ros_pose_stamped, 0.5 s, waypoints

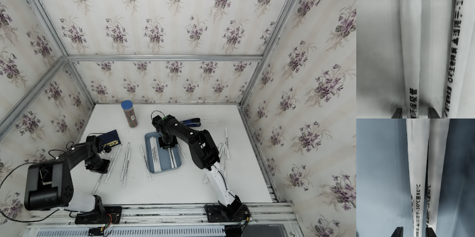R 339 -14 30, -2 -2 -100, 21 -98 1, 19. L 210 341 13, -1 0 -100, -19 -98 0, 22. Camera -128 -52 861, 64 -2 -76, -2 -100 1
right_pose: {position: {x: 0.3385, y: -0.0138, z: 0.0297}, orientation: {x: 0.994, y: 0.105, z: -0.011, w: 0.009}}
right_gripper: {position: 0.0192}
left_pose: {position: {x: 0.2101, y: 0.3415, z: 0.0132}, orientation: {x: 0.996, y: -0.095, z: -0.003, w: 0.000}}
left_gripper: {position: 0.0218}

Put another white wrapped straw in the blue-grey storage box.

right_pose: {position: {x: 0.3406, y: -0.0118, z: 0.0777}, orientation: {x: 0.994, y: 0.105, z: -0.006, w: 0.005}}
right_gripper: {position: 0.0198}
left_pose: {position: {x: 0.2141, y: 0.3414, z: 0.0072}, orientation: {x: 0.995, y: -0.097, z: -0.005, w: 0.000}}
left_gripper: {position: 0.0212}
